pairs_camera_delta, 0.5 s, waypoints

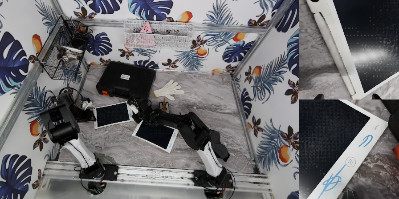R -98 92 1021, -53 2 85, 64 -65 41, 0. L -365 129 976, 37 48 80, 93 -14 -34, 54. Camera 944, 1 -52 -85

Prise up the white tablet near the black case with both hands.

R: position x=-3 y=+1 z=+9 rotation rx=+0.9 ry=-0.4 rz=+1.4 | L: position x=+5 y=+17 z=+11 rotation rx=-2.3 ry=+0.4 rz=+0.6 grip=-1
